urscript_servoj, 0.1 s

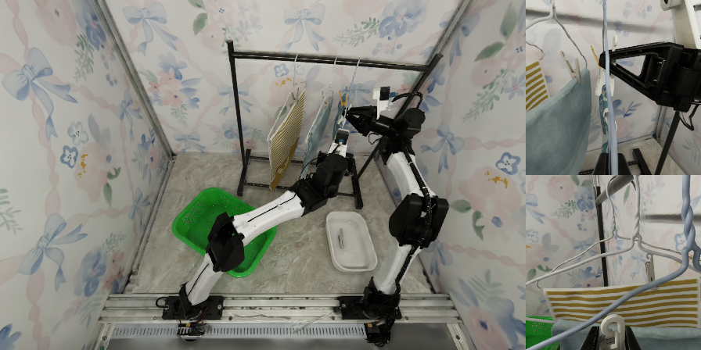R joints -8 116 111 33 -73 31, 515 -217 453, 40 91 13, 92 -39 -8, 16. L joints -60 123 122 4 -38 -1, 399 -177 408, 93 -37 4, -38 -92 6, 3. Camera -119 76 893, 63 -1 -78, 0 -100 1
servoj([-0.1483, 2.0201, 1.9294, 0.5760, -1.2734, 0.5402]) # right
rq_move(212) # right
servoj([-1.0492, 2.1408, 2.1238, 0.0746, -0.6711, -0.0217]) # left
rq_move(246) # left

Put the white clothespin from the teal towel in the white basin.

servoj([-0.1543, 2.0193, 1.9364, 0.6124, -1.2683, 0.5504]) # right
rq_move(255) # right
servoj([-1.0479, 2.1368, 2.1244, 0.0726, -0.6650, -0.0226]) # left
rq_move(255) # left
